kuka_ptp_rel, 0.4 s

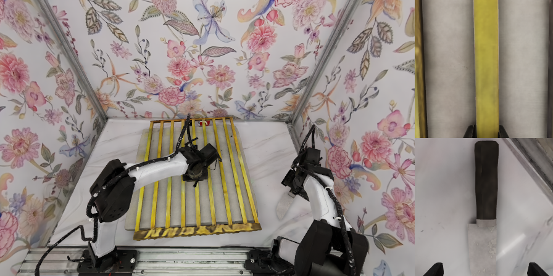R joints -20 71 49 -48 8 19, 240 -414 115, 27 -24 -93, -65 -76 0, 67. L joints -50 115 90 -50 -16 -53, 315 0 86, 37 1 -93, 8 -100 2, 19. Camera -126 -41 842, 66 -1 -75, 0 -100 1

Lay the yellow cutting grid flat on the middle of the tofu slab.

R: PTP_REL {A1 -0.67, A2 1.75, A3 -1.73, A4 3.72, A5 -0.23, A6 -0.72}
R: GRIP(66.2)
L: PTP_REL {A1 -0.58, A2 -1.51, A3 0.82, A4 -2.04, A5 -0.57, A6 -0.62}
L: GRIP(38.7)
